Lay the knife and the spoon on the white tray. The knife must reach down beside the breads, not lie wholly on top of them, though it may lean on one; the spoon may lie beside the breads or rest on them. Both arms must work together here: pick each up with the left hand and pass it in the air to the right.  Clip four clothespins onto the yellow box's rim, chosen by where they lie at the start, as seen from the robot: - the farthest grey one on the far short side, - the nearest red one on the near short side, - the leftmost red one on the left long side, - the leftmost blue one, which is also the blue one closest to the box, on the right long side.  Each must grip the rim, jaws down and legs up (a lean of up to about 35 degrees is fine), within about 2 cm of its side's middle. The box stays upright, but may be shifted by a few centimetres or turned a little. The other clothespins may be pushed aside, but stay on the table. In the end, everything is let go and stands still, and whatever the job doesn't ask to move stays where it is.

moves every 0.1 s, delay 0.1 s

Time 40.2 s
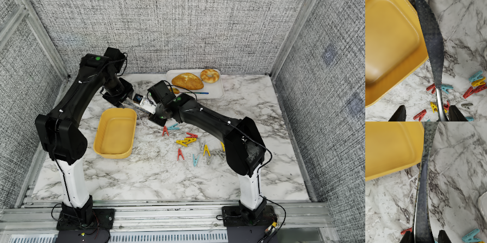C556 R476682387459579545538470588022 L446671390514597518562477575045

R563515537502478492490 L510509499507550516500
R560517535503477493490 L514517496507557519500
R556519536503476495490 L517522495507560520500
R554520538504475496490 L516523496507561520500
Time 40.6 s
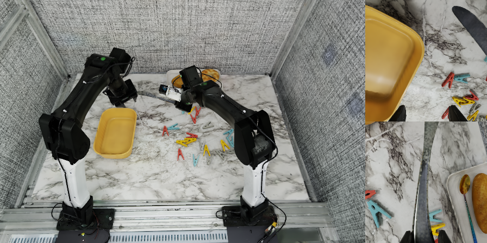C556 R497683402460580544526464590022 L449672390512598518586480546045

R554519539505475497490 L514521498507561519500
R554518538508475499490 L514520500507561519500
R554518537509475500490 L514521500507561519500
R553518537511475500490 L515524499506561520500
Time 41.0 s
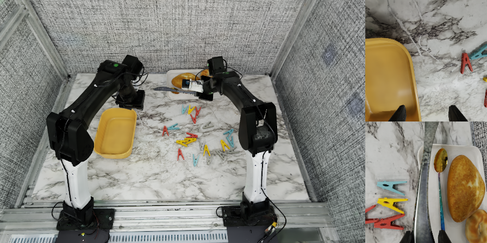C556 R521688422456578544508455589022 L456678388507598517598496482045

R552518538513475500490 L516524498506561520500
R546521532513478500490 L516524499506561519500
R539523526511480501490 L516523500505561519500
R522527513505485502490 L515522500505561519505
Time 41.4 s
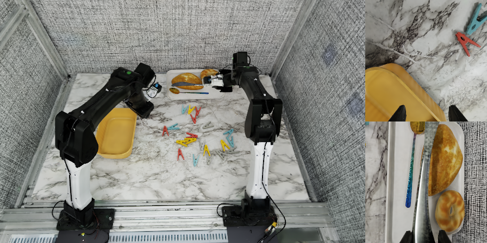C556 R540691437451573548494442581022 L461684386502598518577510436045

R509527505500489503490 L516523500504561519505
R495523495496492504490 L516523498503561519500
R490517493496493504490 L517523499503561519500
R491512492496495504490 L517523498503561520500
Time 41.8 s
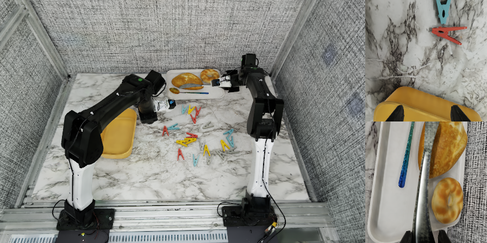C556 R550697443448570549486437576022 L468690385498598520519520404049

R492511492496496504490 L517523498503561520500
R492511492495497504490 L517523497502560520500
R492511492495497504490 L516523497501559520500
R492511492495497504490 L516525496500553519500
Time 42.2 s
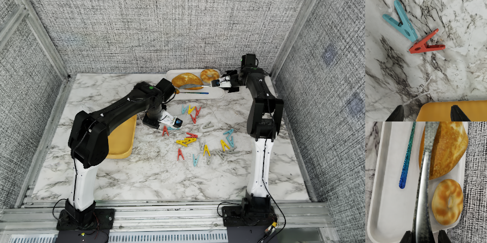C556 R549697443448570549486436576022 L474695383495597523467520408049

R492511492495497504490 L516527495500548518500
R493511493495497504490 L515526494499537515500
R495509494496498503490 L512525494498529512500
R497505496498499502490 L507518496499518508500
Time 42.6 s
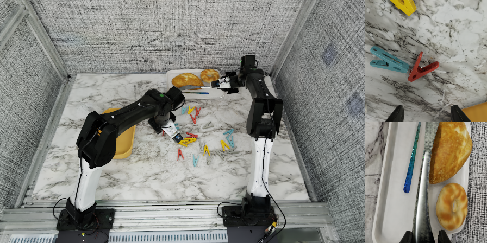C556 R548698442446570546486438577022 L480702382492596526426512434049

R498500498 L503512498499511505500
L500506499500506503500
L498505499500504503500
L498505499500503503500
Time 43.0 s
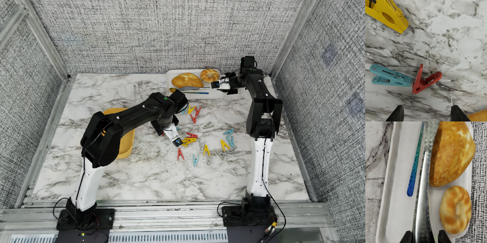C556 R547700441444570544486439578022 L483705381492596526417508444049

L498505499500503503500
L498505498500503502500
L499504498500502502500
R500497501 L499504498
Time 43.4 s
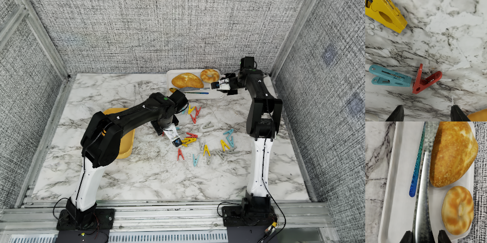C556 R547700441444570544486440579022 L483705382491596526417507445049

R500496501 L499502498
R500496501 L499502499
R500496501 L498502499
R500495501
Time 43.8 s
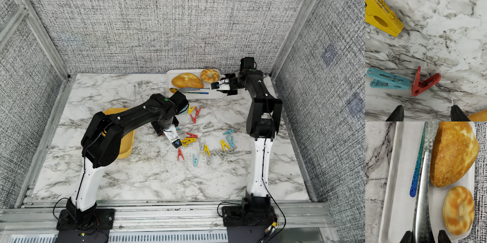C556 R547701441444570544486440578022 L483706381490596526416506446049

R500495501
R500496501
R500496501
R500496501
R500496501
R500496501
R500496501
R501496501
R501496501
R501496501
R501496501
R501496501
R501496501
R501497501
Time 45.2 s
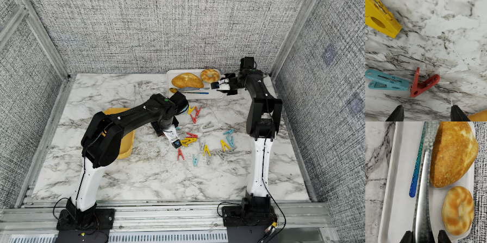C556 R547700441444570544486440578022 L483706381490596526416506446049

R501498501
hold
hold
hold
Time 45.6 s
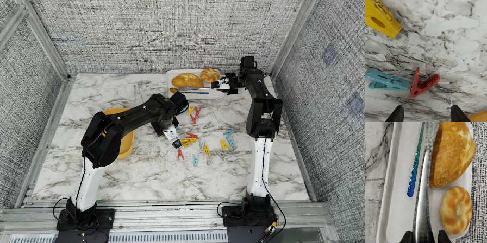C556 R547700441444570544486439578022 L483706381490596526416506446049

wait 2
L501502500499501501500
L501505499498501501500
L502513499497502503500
L503521500495502504500
L504523501496502504500
L506521502497502502500
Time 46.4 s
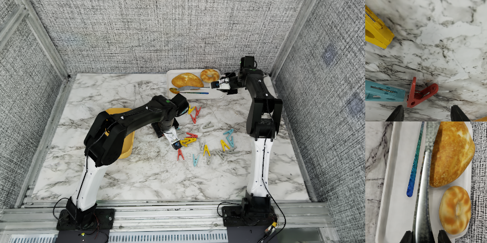C556 R547699441444570545486439578022 L482711381487596523415502447049

L505513501
L506509502
L505506501
L503507499
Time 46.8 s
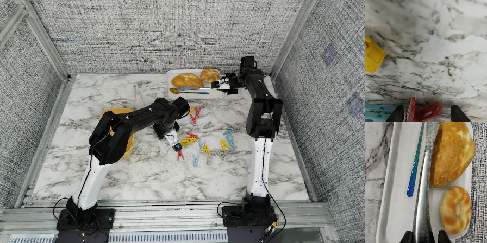C556 R547700441444570544486439578022 L483716381486597522415500447049

L502506498
L502504498
L502503498
L501503498
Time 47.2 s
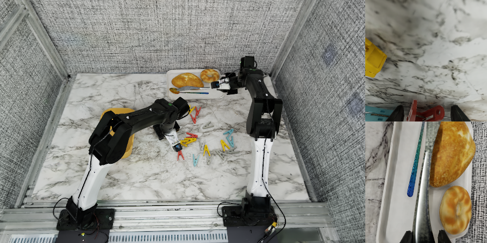C556 R547700441444570544486439578022 L483717381487597522415501447049

L501503498
L501503498
L501503498
L500503499
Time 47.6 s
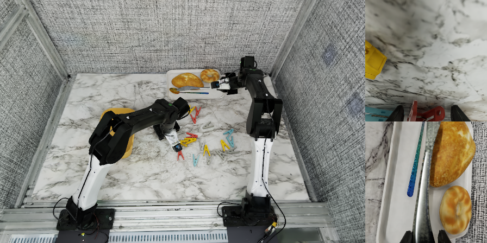C556 R547700441444570545486439578022 L483717381487597522415500448049

L500502499
L500502499
L500502499
L500502499
L500502499
L500502499
L500502499
L500502499
L500502499
L500501499499500501500
L500500499
R500503499499500500490 L500498499
R500505499 L499496499
R500512499497500500490 L499496500
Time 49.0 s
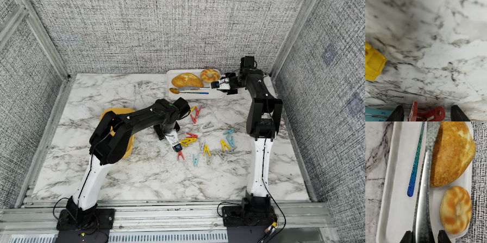C556 R547700441444570544486439578022 L483717381486597522415500448049

R499520499495500500490 L498496502
R500527500494500500490 L502496504
R500536500493500500490 L505497507499500501500
R500543497492500500490 L510498510499500500491
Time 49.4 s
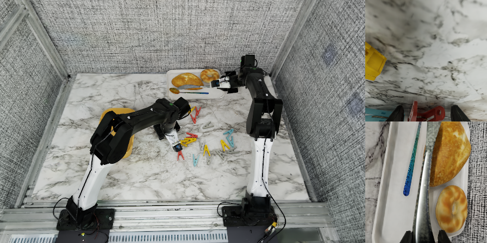C556 R547698442444569545486438577022 L483717381485597521414498448049

R499543495492500500490 L514499511500499499491
R499536495493500500490 L511500508500499499495
R499531495494500500490 L507502505
R499530495494500501490 L503502502
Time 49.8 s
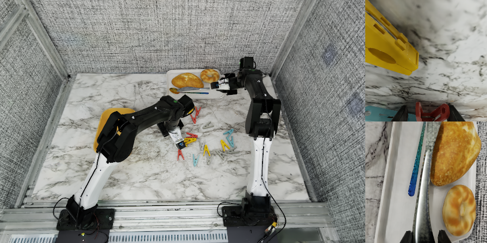C556 R548702442444571544486440579022 L487717384485596521414498449041

R499530495494500501490 L502503502
R499530495494500501514 L502503502
R499530495494500501514 L502502502
R499527495495500501513 L502502502
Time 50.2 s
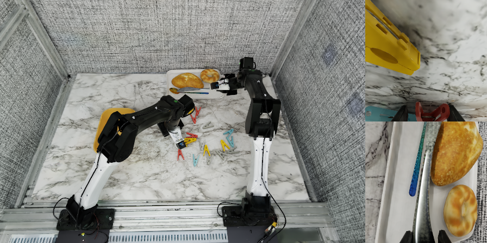C556 R548704442444571543486441579028 L487717384485597521414498449041

R499520495496500501500 L502502502
R499510497 L502503502
L502503502
R499498501 L502503502501499498460
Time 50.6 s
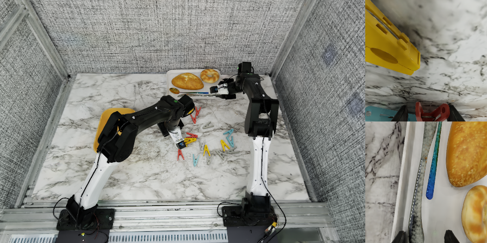C556 R547710441444573540486444582035 L487717384485597521414498449041

R499498500 L502502502501499498460
R499498500 L500502501500499499481
L499502500499499499486
R499498499 L499502500499499499486
